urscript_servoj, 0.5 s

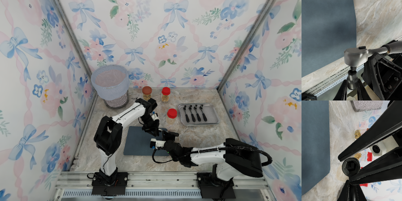R joints 69 89 31 29 47 -60, 244 -14 122, 89 29 -34, 37 -2 93, 10. L joints -34 108 87 -72 35 -23, 226 35 137, -38 -45 -81, -8 -86 51, 15. Camera -117 74 901, 63 0 -78, 0 -100 1
servoj([1.2042, 1.5510, 0.5352, 0.4979, 0.8220, -1.0388]) # right
rq_move(229) # right
servoj([-0.5903, 1.8821, 1.5206, -1.2639, 0.6122, -0.3952]) # left
rq_move(214) # left

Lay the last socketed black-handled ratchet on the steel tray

rq_move(255) # right
servoj([-0.5882, 1.9036, 1.5479, -1.2589, 0.6151, -0.3924]) # left
rq_move(255) # left
